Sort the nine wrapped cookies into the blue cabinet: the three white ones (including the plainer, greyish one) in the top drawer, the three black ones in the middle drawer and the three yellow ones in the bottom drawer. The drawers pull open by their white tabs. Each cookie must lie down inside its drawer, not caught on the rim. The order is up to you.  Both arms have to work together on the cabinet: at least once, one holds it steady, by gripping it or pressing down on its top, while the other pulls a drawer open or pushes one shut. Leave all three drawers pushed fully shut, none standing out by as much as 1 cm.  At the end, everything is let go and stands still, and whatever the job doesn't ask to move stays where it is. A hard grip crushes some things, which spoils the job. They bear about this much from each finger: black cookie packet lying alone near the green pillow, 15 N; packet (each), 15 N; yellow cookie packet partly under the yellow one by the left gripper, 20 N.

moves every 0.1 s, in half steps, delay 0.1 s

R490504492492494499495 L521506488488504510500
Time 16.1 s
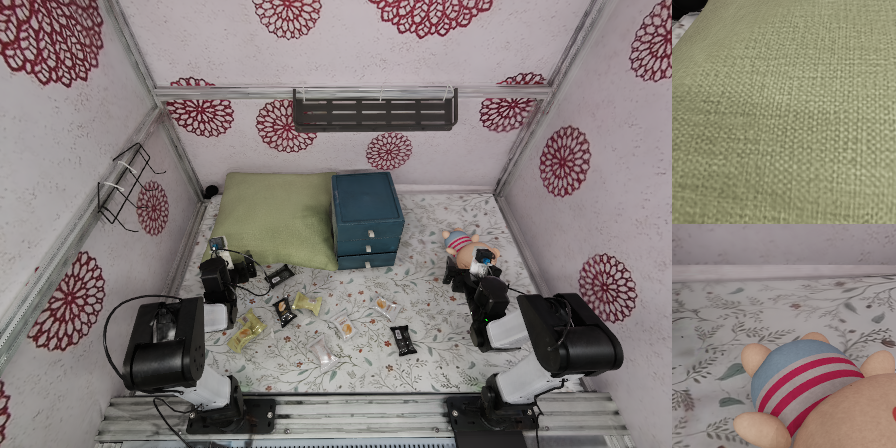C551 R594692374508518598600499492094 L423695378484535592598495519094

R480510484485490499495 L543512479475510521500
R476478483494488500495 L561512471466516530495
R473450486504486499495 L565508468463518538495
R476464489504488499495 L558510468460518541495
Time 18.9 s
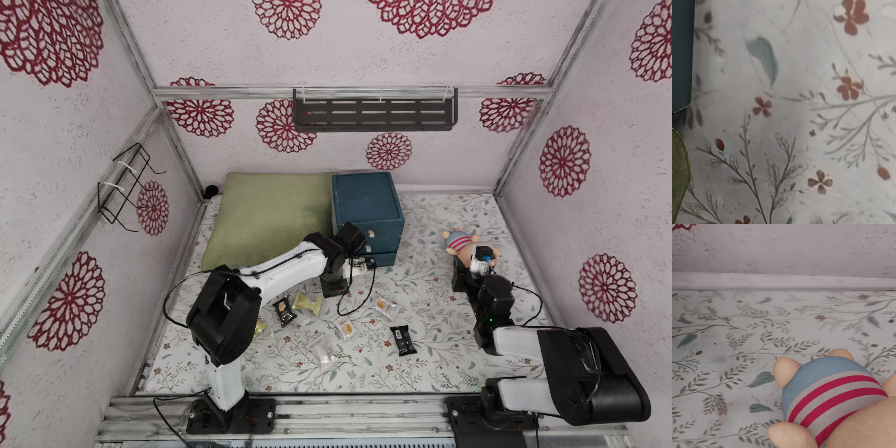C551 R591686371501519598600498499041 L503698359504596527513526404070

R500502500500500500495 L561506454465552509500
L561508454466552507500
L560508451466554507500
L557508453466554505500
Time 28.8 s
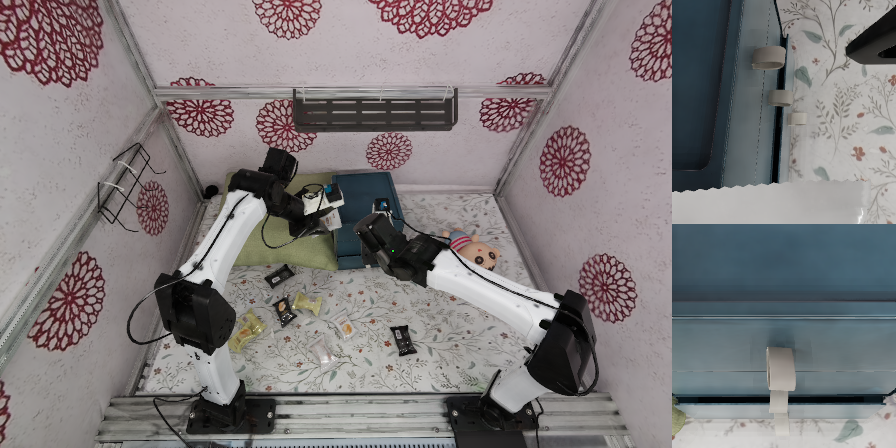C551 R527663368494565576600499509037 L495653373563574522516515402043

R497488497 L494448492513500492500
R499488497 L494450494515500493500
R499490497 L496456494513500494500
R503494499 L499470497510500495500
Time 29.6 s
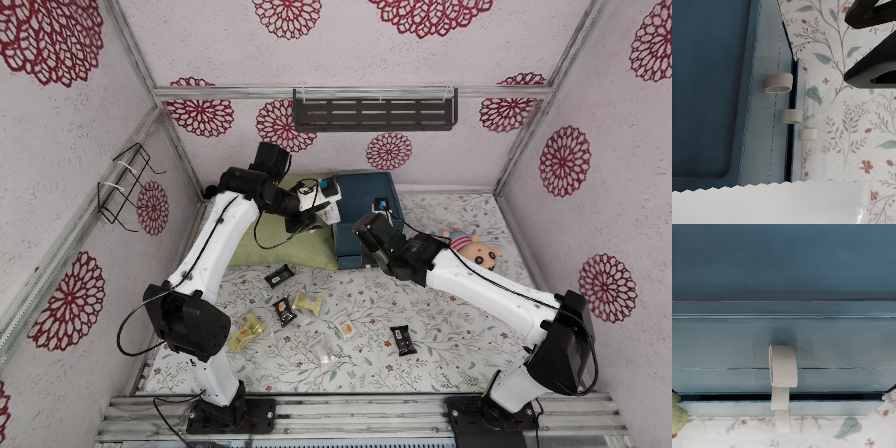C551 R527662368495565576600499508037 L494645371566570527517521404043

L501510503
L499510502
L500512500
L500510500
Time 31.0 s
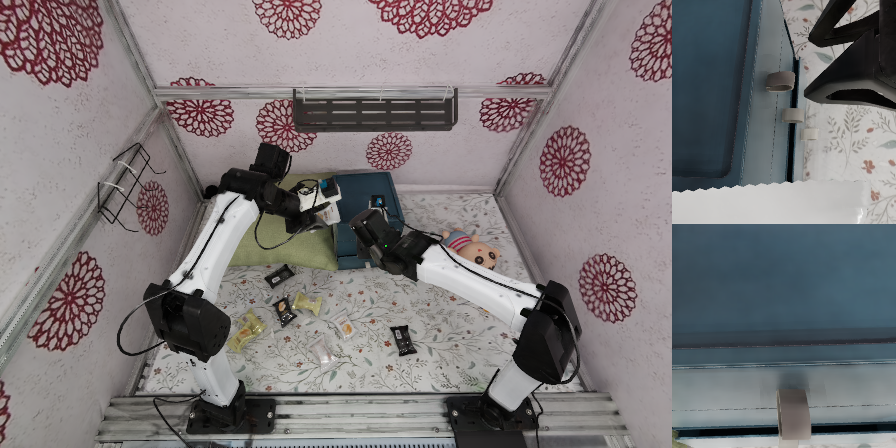C551 R525667377495563577600501506037 L494646372566570527517521404043

R497544533496494499500
R500542523495494496500
R502532513495496496495
R500524506496496499495
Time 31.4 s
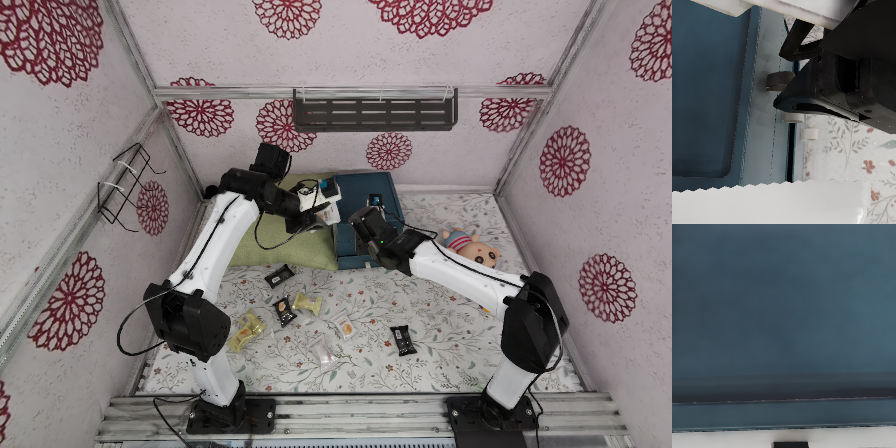C551 R525672381496564577600499506035 L494646372566570527517521404043

R499518502496496499495
R499514502498496499495
R502514501498496499495
R502514501496496499495
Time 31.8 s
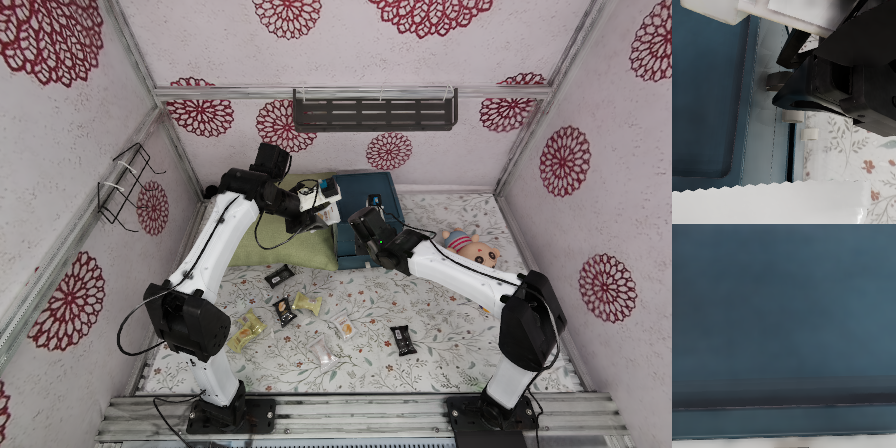C551 R524672381495564577600499506027 L494646372566570527517521404043

R502514501496496499495
R502510501498498499495
R501510498498498499495
R501506498498498499495
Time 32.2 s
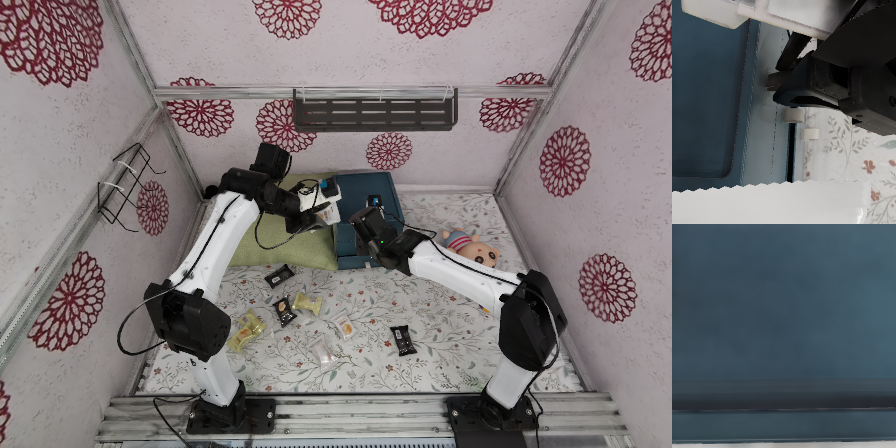C551 R525674381495565576600499508020 L494646372566570527517521404043

R500502500500500500495
R498498499499500502495
R496498499499500502495
R498498499499500502495
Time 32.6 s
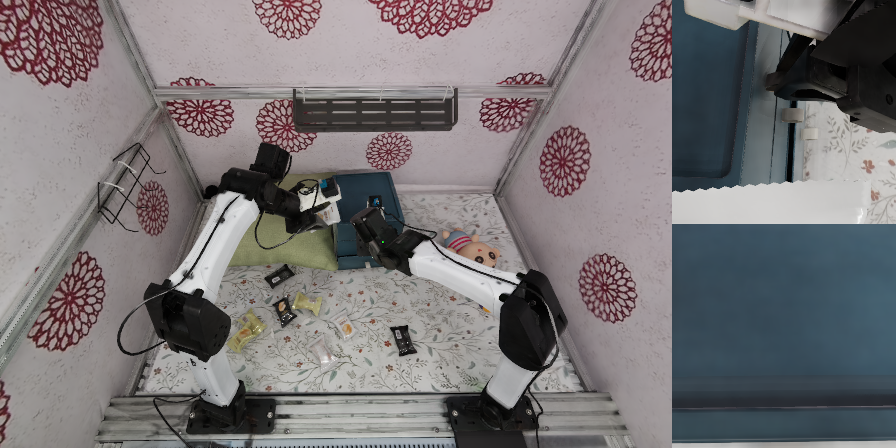C551 R525674382495565576600499508015 L494646372566570527517521404043

R498498499499500502495
R498498499500500500495
R502498484500500500508
R507498469501502498500
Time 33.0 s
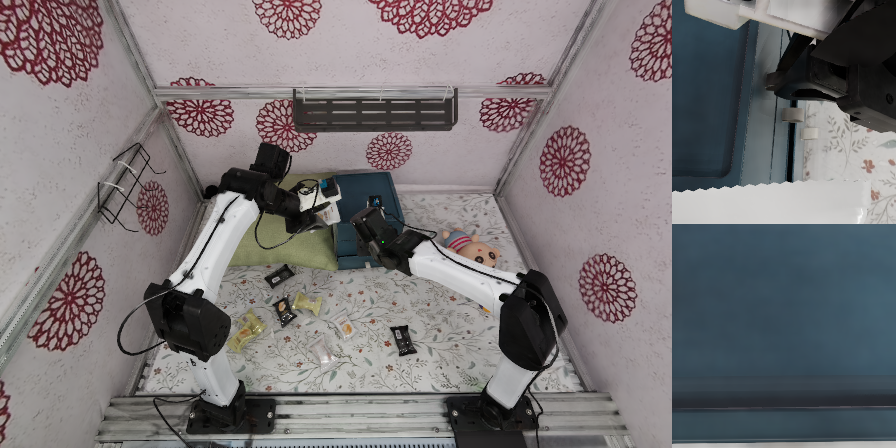C551 R525674382495565576600499508015 L494646372566570527517521404043

R511500445
R515500423
R517500411
R518500409498504495500
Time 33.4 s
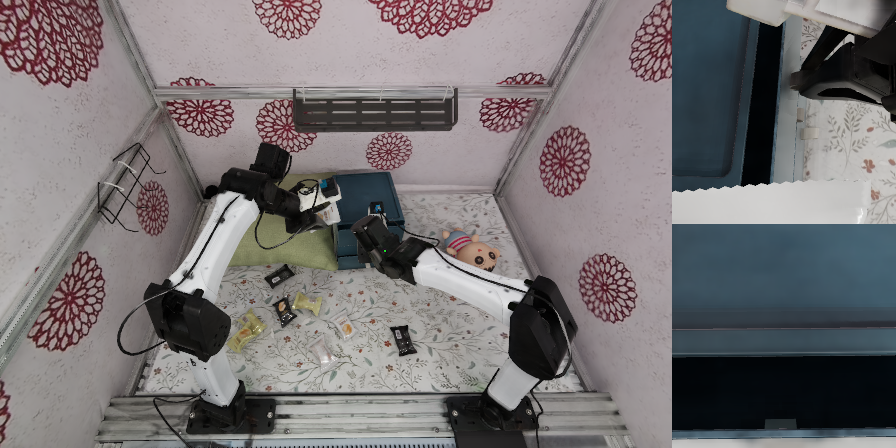C551 R526674374495564576600499508015 L494646372566570527517521404043

R518500409498504495500
R520500407498504493500
R523500406498502493500
R523500406498502493500
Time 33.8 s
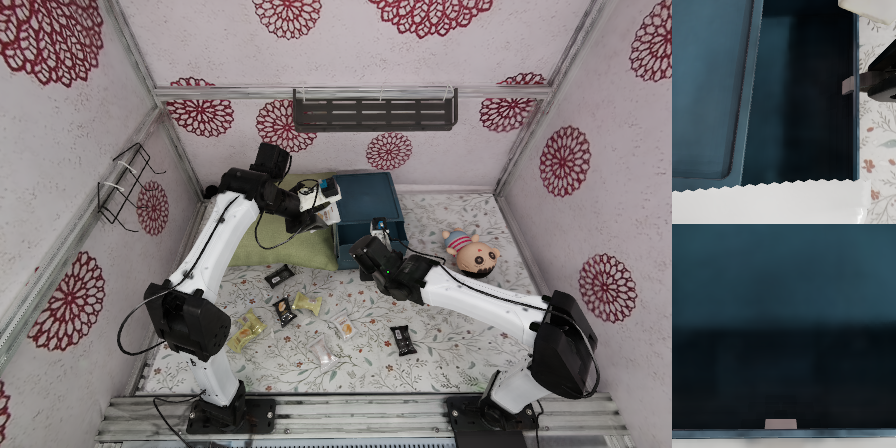C551 R527674359495564576600499507015 L494646372566570527517521404043

R524498411498502495500
R523498413498502495500
R517496423499502497500 L517510493494500504500
R512494432499502502500 L535520485490500509500
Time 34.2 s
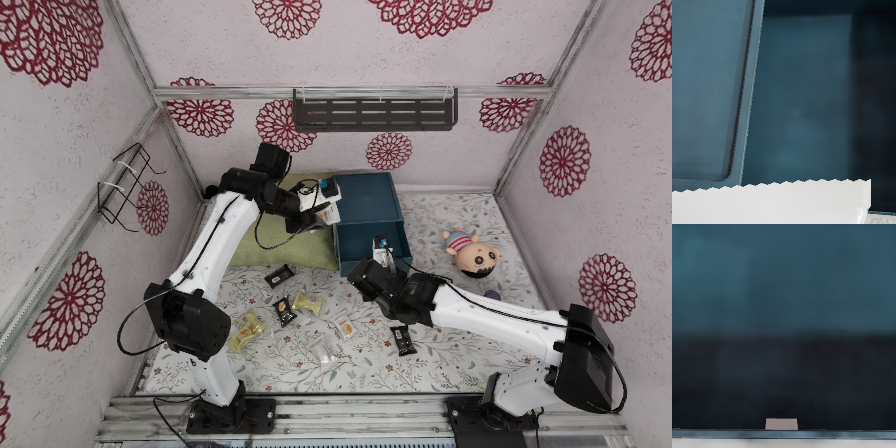C551 R527674348495565576600498508015 L494646372566571527517521404043

R512494455 L557528478485502512500
R514494473 L568534471483502513500
R514494486502502501521 L567532473481502512500
R512494490502502501521 L565532472481500512500
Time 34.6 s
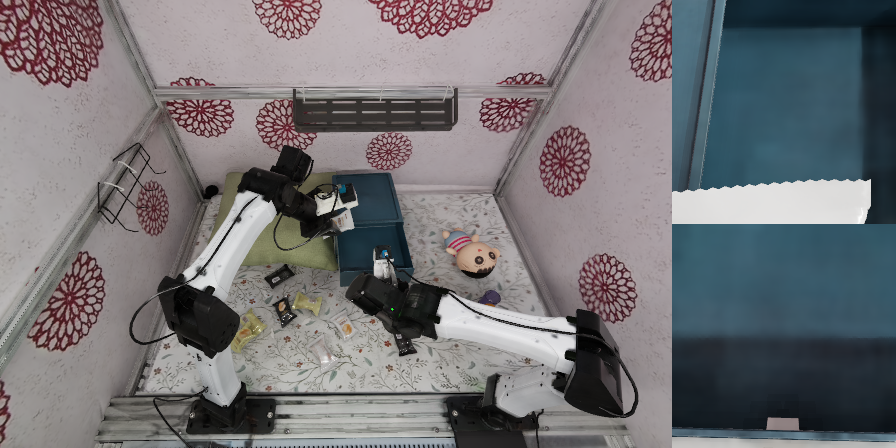C551 R527674343494566575600499509029 L507651367562577518512513402043

R519486471501502496512 L565530472481500512500
R522476457503504492500 L564532470478500513500
R504486448502496501500 L568528471481500510500
R485494452503492510500 L570526476482500508500
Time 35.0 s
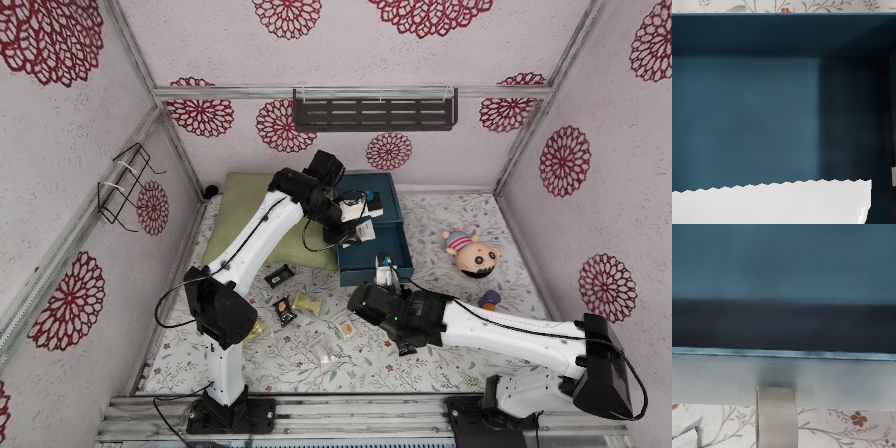C551 R527674335492567574599499512035 L519655363558581510509506401043

R470516466503484514500 L545520482487498506500
R458540474503478516500 L520512490492498506500
R454556481502472511512 L500508494494496504500
R447558481502466511512 L494502500
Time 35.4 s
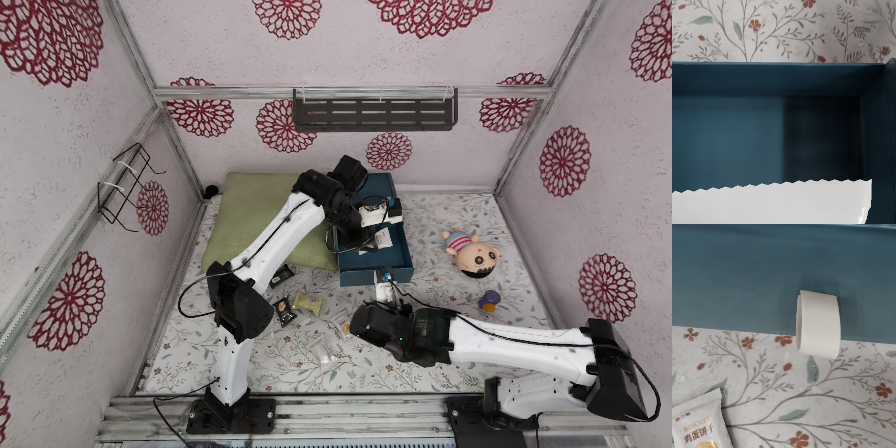C551 R525681330484567573598502519041 L524657361557582506508502400043

R447556477505462510514 L496504501
R449556475506462508508 L496504501
R453552477506462506512 L497502501
R456544480506466506508
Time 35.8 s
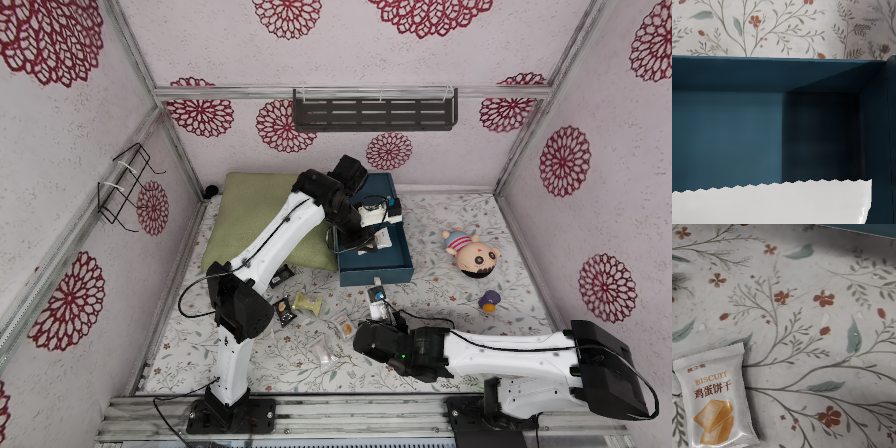C551 R522694326472567569593502536060 L524657361556582506509501400043

R459536483507470505500
R462530486505476504500
R467528490506480502500
R473526492504482501500
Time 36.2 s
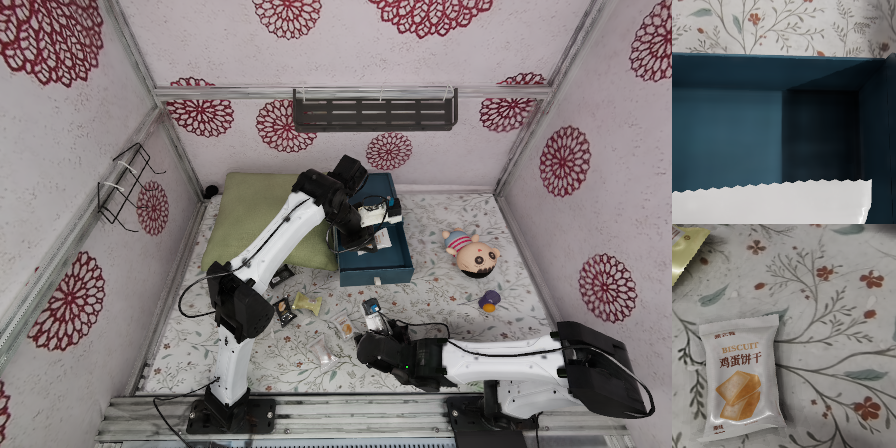C551 R520699323465566567589502545062 L524657361556583506509501400043

R479522493504484499500
R481518493504486499500
R481516493504486499500
R483518494503488499500
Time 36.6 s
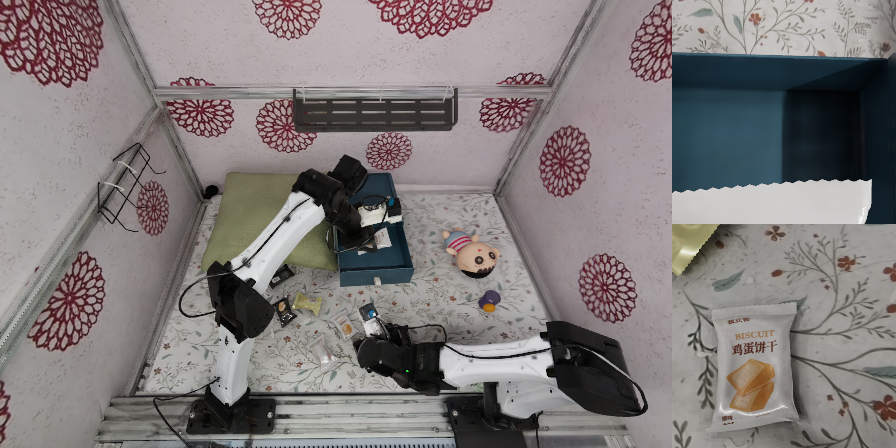C551 R519702322463565566587501549062 L524657361556583506509501400043

R485520495503488499500
R485516495503490499500
R486510497503492499500
R486504497502492501500
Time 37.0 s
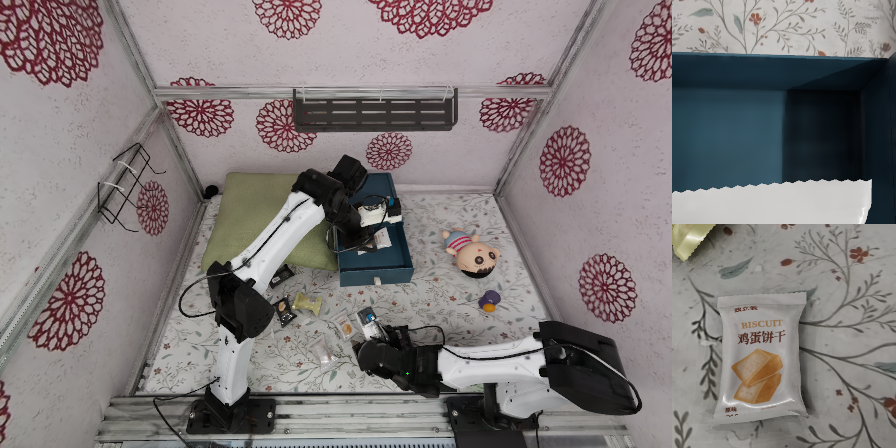C551 R518705322461565565586500551062 L524657361556583506509501400043

R487504500502494501500
R489504500
R490504499
R492504499
